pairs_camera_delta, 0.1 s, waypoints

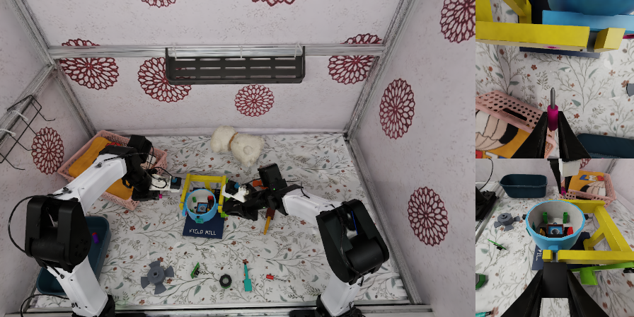R -25 159 888, -83 28 47, 8 -79 61, 30. L -275 123 916, 17 53 83, -1 85 -53, 13. Camera 900, 0 -65 -76

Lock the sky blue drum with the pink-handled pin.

R: position x=+0 y=+0 z=+1 rotation rx=+0.0 ry=+0.1 rz=-0.1 grip=-12 | L: position x=+12 y=-6 z=-7 rotation rx=+0.5 ry=+2.5 rz=+1.2 grip=-13
